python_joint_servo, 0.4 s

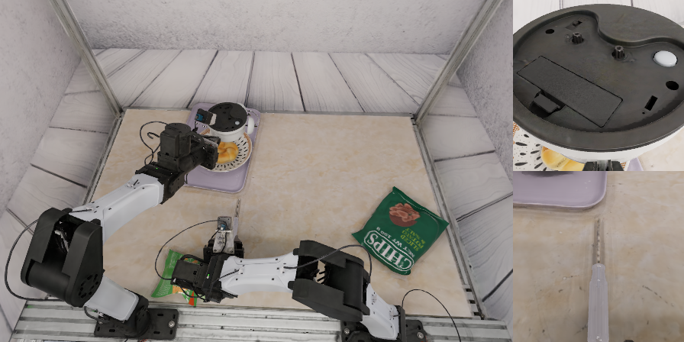R joints 80 125 83 -38 55 76, 211 90 62, 83 -4 -56, -4 -100 1, 38. L joints -18 90 56 8 7 2, 443 138 202, 81 -39 -43, -43 -90 1, 6. Camera -96 -1 867, 55 3 -83, 4 -100 0
right.servo_j([1.403, 2.173, 1.450, -0.658, 0.958, 1.328])
right.gripper.move(0.038)
left.servo_j([-0.323, 1.572, 0.982, 0.136, 0.114, 0.043])
left.gripper.move(0.006)

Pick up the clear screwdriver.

right.servo_j([1.368, 2.211, 1.421, -0.561, 0.963, 1.255])
left.gripper.move(0.000)
